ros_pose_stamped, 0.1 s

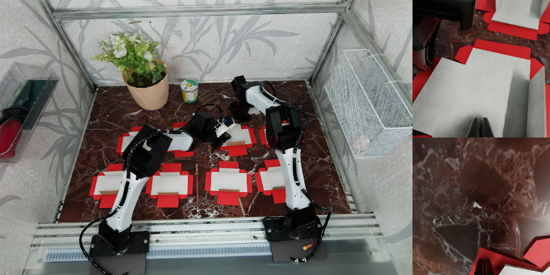R 493 -176 15, 15 11 -98, -95 -25 -18, 0. L 408 -125 16, 26 -80 -55, -95 -31 0, 2. Camera -154 3 903, 54 -3 -84, -8 -100 -2
right_pose: {position: {x: 0.4934, y: -0.1758, z: 0.0152}, orientation: {x: -0.791, y: 0.604, z: -0.029, w: 0.089}}
right_gripper: {position: 0.0000}
left_pose: {position: {x: 0.4082, y: -0.1253, z: 0.0163}, orientation: {x: 0.712, y: -0.516, z: 0.386, w: 0.279}}
left_gripper: {position: 0.0020}

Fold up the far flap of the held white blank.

right_pose: {position: {x: 0.4926, y: -0.1737, z: 0.0165}, orientation: {x: -0.792, y: 0.603, z: -0.027, w: 0.093}}
left_pose: {position: {x: 0.3996, y: -0.1166, z: -0.0110}, orientation: {x: 0.733, y: -0.515, z: 0.349, w: 0.274}}
left_gripper: {position: 0.0022}
